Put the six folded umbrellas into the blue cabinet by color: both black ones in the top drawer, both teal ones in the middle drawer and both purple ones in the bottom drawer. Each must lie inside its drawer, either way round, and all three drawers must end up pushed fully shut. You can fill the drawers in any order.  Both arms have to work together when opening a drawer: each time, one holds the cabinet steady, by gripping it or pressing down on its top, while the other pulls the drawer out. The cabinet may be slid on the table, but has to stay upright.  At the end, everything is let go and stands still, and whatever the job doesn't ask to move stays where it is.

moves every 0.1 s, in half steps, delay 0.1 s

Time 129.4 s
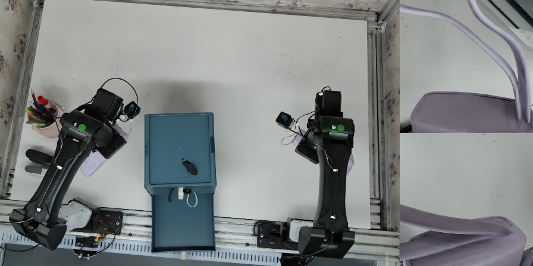C575 R575809328503600509556491582048 L440807333506599513568506427048

L510470495509504491490
L510474497509504493490
L506484497506502495490
L504496500
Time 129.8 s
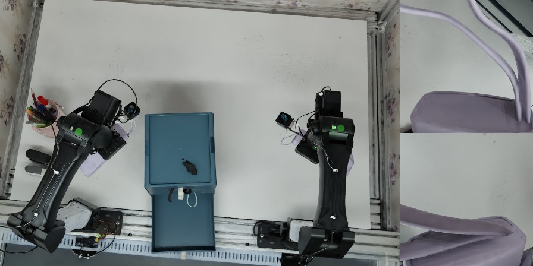C575 R575809328503600509556491582048 L442803332510598518566506425048

L500502502
L500502502
hold
R478494484502484502490
R456486466504468502490
R439482450508456503490
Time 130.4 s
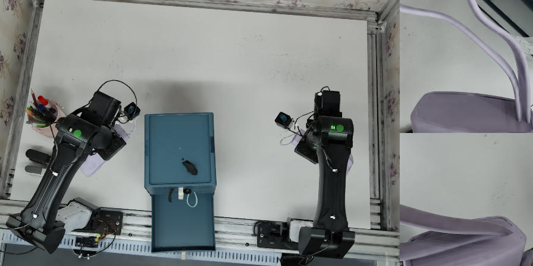C575 R573809328503600510554491584048 L442803332510598517566506425048

R435478438511450505490
R437482436511450505490
R438486440511450505490
R436490442509450507490
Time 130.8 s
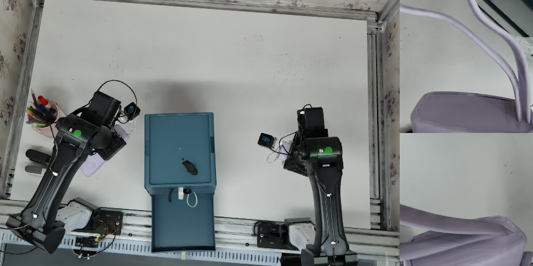C575 R562805320497598518531484594047 L442803332510598517566506425048

R436490444507450507490
R434492444505450508490
R434494444501450508490
R434500442499450508490
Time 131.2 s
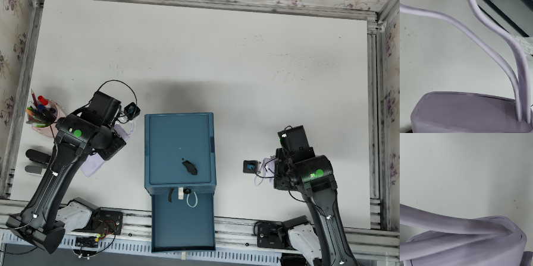C575 R551802310488597520504480598047 L442803332510598517566506425048

R434502444497452508490
R434502442495452507490
R436502442495452507490
R436500442492454505490
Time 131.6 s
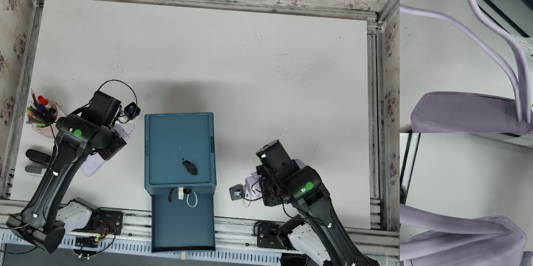C575 R540802301480597515475481595047 L442803332510598517566506425048

R438498442492456505490
R436496440492458505490
R434494442492458505490
R432490443492458505490
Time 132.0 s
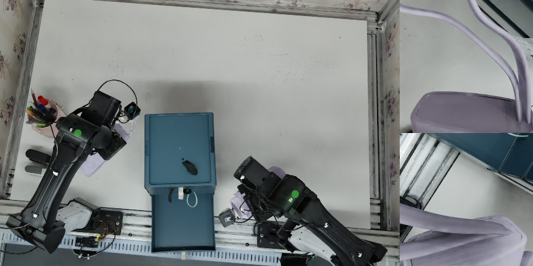C575 R530802290477597504448484584047 L442803332510598517566506425048

R430488445492460503490
R428488445492458503490
R428490443492458503490
R428494443494456501490
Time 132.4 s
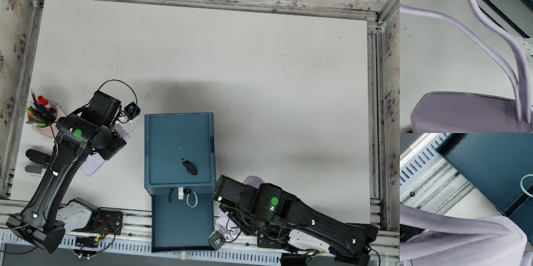C575 R520802280479598495428488568047 L442803332510598518566506425048

R426496443494454501490
R426504445494454499490
R426510445494452497490
R431526451496450496490
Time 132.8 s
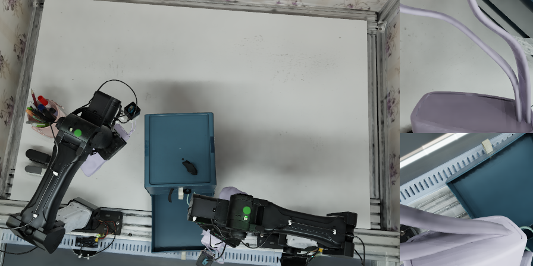C575 R510802271485598487413493548047 L442803332510598518566506425048

R435538454495448494490
R451558473495448494490
R462570486493448495490
R475554494494462499490
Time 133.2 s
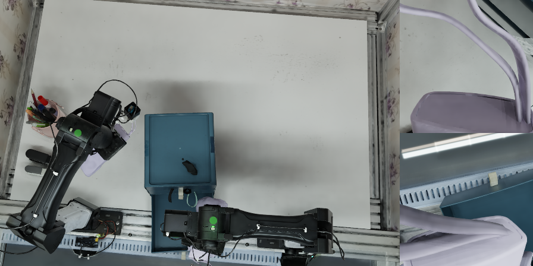C575 R501809264494598483403499525047 L442803332510598517566506425048

R482562504494462499490
R481570510494460499490
R483570512494462499490
R486580518494474499490
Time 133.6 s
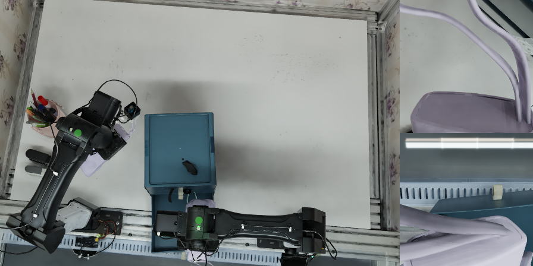C575 R499819264500598480400501505047 L442803332510598517566506425048

R490582519492484503490
R494590521492492503490
R489570515492496503490
R486570516492496505490
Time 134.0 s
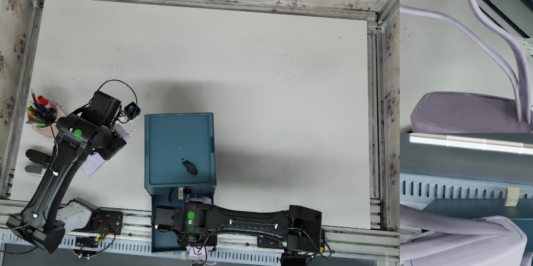C575 R499832267504598479400503498047 L442803332510598517566506425048

R486576516490498505490
R491566533496498502490
R493548547500498500490
R490528557504498504490
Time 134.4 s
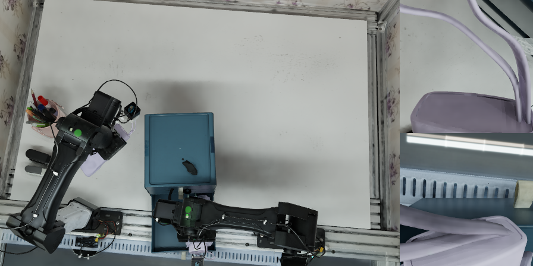C575 R498842271503597477400502497047 L442803332510598517566506425048

R496520559508498503490
R501518544508496499490
R505528528518496496490
R506536517526496495490
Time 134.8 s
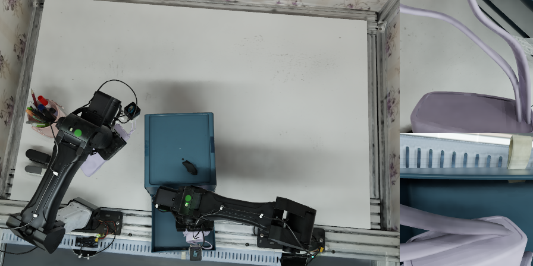C575 R496844278500598479400499498047 L442803332510598517566506425048

R506540517532500497490
R504530518526502497490
R502522520524504500490
R502520520524506500490
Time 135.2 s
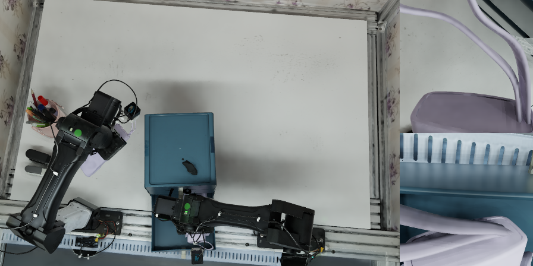C575 R497848278501599489400501495047 L442803332510598517566506425048

R504522518526504499490
R504522516526504499490
R504522518526506501490
R504516518520506500490
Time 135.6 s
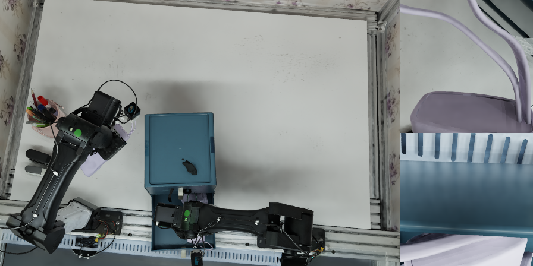C575 R497851278501600499400501494047 L442803332510598517566506425048

R504510516514506501490
R506504516510506501490
R507504513508504499490
R507504513508504499490
